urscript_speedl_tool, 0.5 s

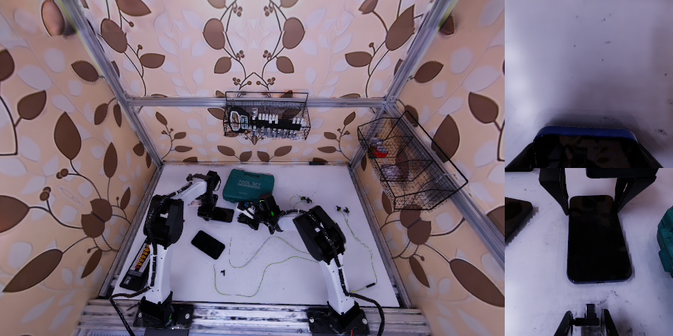R -70 868 437, -84 51 19, 22 1 98, 18. L -229 882 480, -10 100 -1, 13 2 99, 71. Camera 896, -1 76 66, 100 2 0

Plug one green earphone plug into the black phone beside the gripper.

speedl(in_tool([-0.012, 0.001, 0.017, -0.02, 0.00, 0.02]), a=5) # right
rq_move(255) # right
speedl(in_tool([0.001, 0.001, 0.003, -0.01, 0.02, 0.10]), a=5) # left
rq_move(173) # left
